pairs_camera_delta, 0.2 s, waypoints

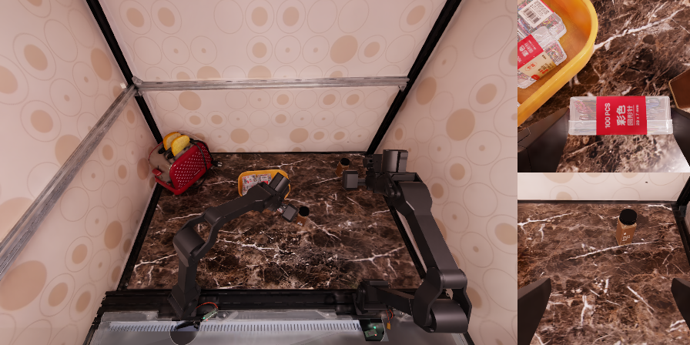R 367 13 758, 2 -16 99, 100 -1 -2, 86. L 88 135 901, 34 22 91, 77 49 -41, 64. Camera 876, -1 -64 -77

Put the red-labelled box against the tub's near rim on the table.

R: position x=+0 y=+0 z=+0 rotation rx=+0.1 ry=+0.0 rz=+0.0 | L: position x=+0 y=+7 z=+10 rotation rx=-0.1 ry=-0.1 rz=+0.1 grip=-11
